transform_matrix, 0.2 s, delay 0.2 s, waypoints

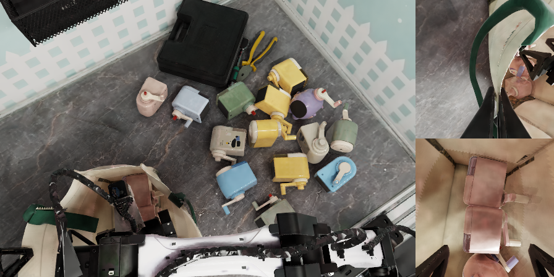R 289 79 107, 38 -15 -91, -23 -97 7, 94. L 342 267 194, 8 -62 -78, -45 -72 52, 3. Camera 160 1 820, 29 -18 -94, -53 -85 0
right matrix: 0.896 -0.229 0.381 0.289 -0.183 -0.971 -0.155 0.079 0.406 0.069 -0.911 0.107; gripper: 0.094
left matrix: 0.890 -0.448 0.081 0.342 -0.308 -0.724 -0.617 0.267 0.335 0.525 -0.783 0.194; gripper: 0.003

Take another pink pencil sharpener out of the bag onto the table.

right matrix: 0.898 -0.237 0.371 0.296 -0.193 -0.969 -0.151 0.083 0.396 0.064 -0.916 0.086; gripper: 0.095
left matrix: 0.891 -0.447 0.081 0.342 -0.306 -0.722 -0.620 0.266 0.336 0.528 -0.780 0.194; gripper: 0.000
